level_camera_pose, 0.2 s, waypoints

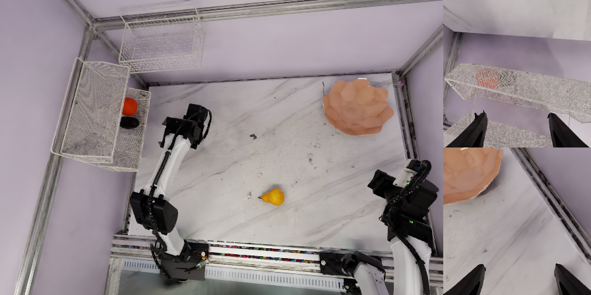R 422 859 124, 28 72 64, 89 6 -45, 75. L -349 782 297, -81 53 25, -21 14 -97, 63. Camera 977, -16 95 28, 99 16 0
R606715281528572564589506455075 L413695324419553525479514403063

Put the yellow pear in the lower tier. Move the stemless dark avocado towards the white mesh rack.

R608721262522593530586497448075 L430698312431568526487524404063
